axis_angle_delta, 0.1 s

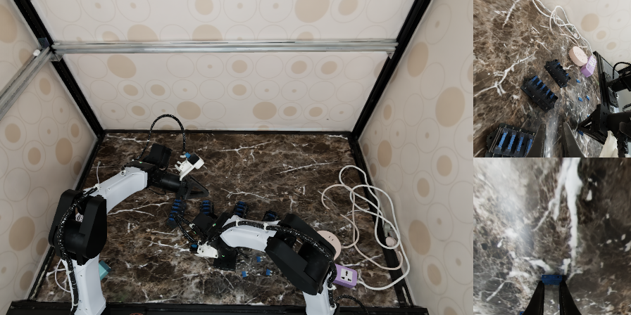R 192 -47 13, -1 -3 -100, 98 -20 0, 16. L 378 28 139, -9 -90 -44, -80 -20 57, 15. Camera -100 -74 929, 62 -1 -79, -2 -100 -1

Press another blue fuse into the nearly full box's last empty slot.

right position: -0.3 0.0 0.1; rotation: 0.01 1.00 0.00 1.0; gripper: 1.0
left position: 0.0 0.0 0.0; rotation: -0.84 0.35 -0.41 0.1; gripper: 1.6
